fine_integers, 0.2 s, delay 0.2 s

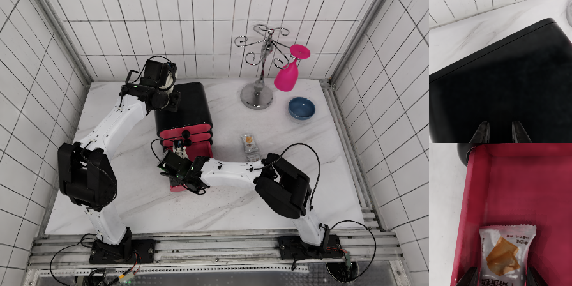R 262 132 41, 45 30 -84, 28 -94 -19, 45. L 469 150 200, 60 -19 -78, -31 -95 0, 22. Camera -109 22 884, 50 -2 -86, -3 -100 1
26227,13191,4143,-27753,-3250,-7225,4504,46941,14968,20049,28339,-4480,10058,2223

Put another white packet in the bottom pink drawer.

26444,11453,8589,-27961,-3187,-7283,4632,46384,14952,17798,28669,-4629,9150,2168
